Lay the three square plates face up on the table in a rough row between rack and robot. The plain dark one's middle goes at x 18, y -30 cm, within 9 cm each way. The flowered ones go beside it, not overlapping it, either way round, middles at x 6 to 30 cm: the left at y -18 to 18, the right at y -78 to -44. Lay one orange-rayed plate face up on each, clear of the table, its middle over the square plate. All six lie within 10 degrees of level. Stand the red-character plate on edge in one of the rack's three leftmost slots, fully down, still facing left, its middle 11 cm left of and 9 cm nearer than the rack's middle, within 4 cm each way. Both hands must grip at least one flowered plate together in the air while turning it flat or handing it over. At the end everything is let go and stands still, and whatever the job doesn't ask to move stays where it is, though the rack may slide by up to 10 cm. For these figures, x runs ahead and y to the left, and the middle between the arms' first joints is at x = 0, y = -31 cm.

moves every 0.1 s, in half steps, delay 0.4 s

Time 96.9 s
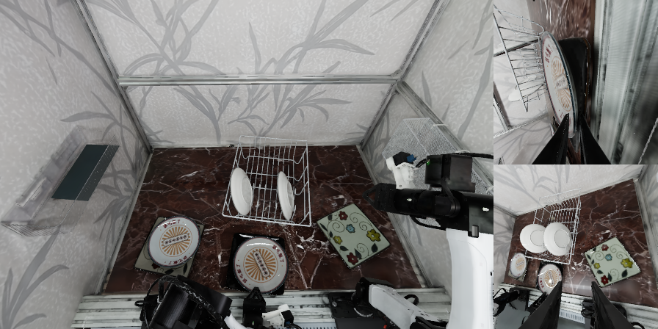C550 R582636332475576560595530502040 L504713285514556582499583444014

L517408602458448460500
L521424616453448454512
L531434615449452448512
L538438614449456441516
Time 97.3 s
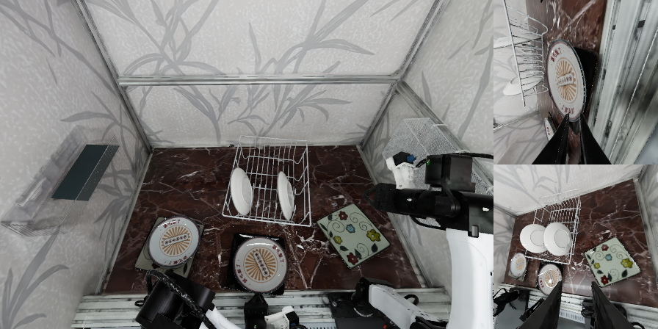C550 R582636332475576560595530502040 L505701285511566574518572433014

L544434615448460433510
L548432617451464428506
L551426619453466422500
L554422623456470417500
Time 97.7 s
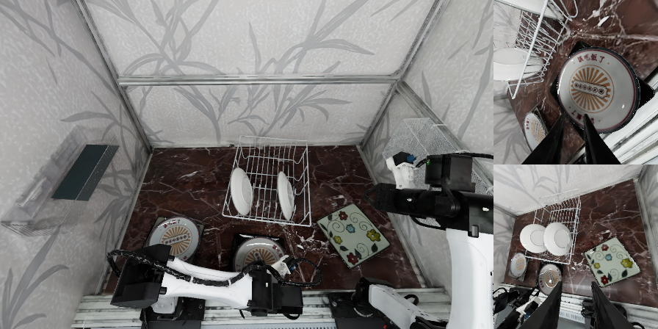C550 R582636332475576560595530502040 L506691306507581558556544430030

L554418626456470412500
L552414629458472409500
L552414634459474407500
L544420624462478414500
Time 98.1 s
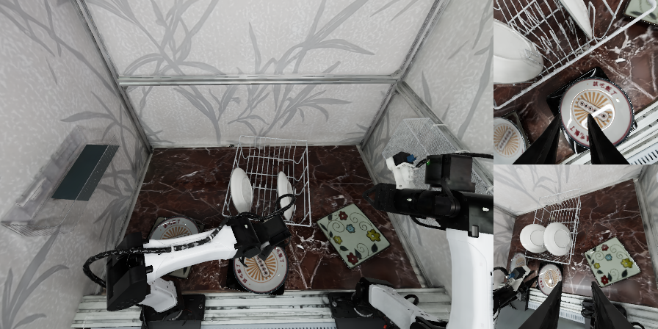C550 R582636332475576560595530502040 L507685324520589541581509442036

L538420614468482419500
L534426584478490434500
L531432562488496449500
L526444538497500466500
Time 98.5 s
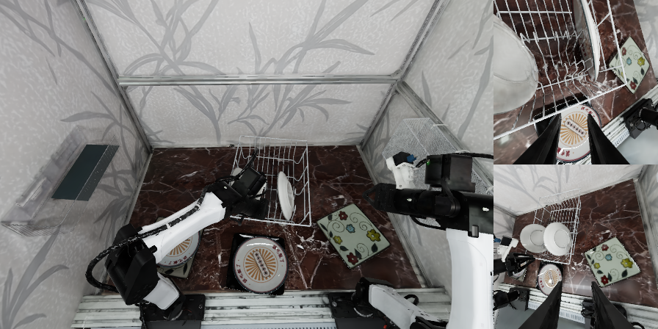C550 R582636332475576560595530502040 L509677345547583529586463465036

L523452527504502477500
L518460524507502483500
L516464525510502487500
L512466528510500490500
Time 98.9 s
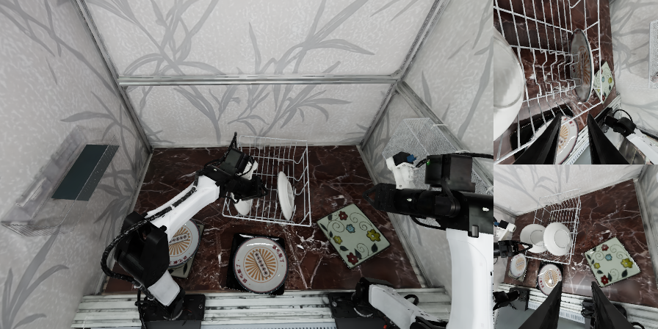C550 R582636332475576560595530502040 L510671357567571522574436482036

L512468528512500491500
L509472524511500493500
L504484516507500495500
L500494512
